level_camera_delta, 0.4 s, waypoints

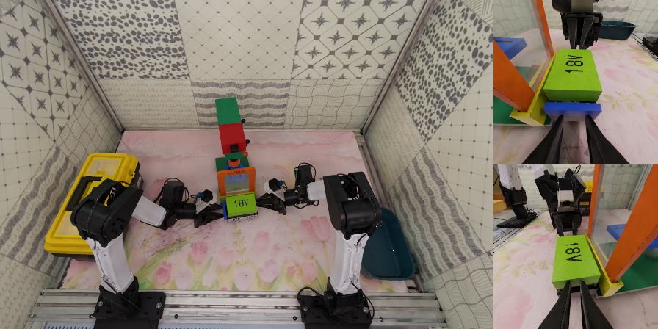R 44 818 446, -96 28 -2, -2 2 100, 14. L -104 847 423, 91 39 17, 19 -2 -98, 31. Camera 883, 0 80 60, 100 0 0

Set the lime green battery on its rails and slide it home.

R483500494501497500501 L503496502502501499499
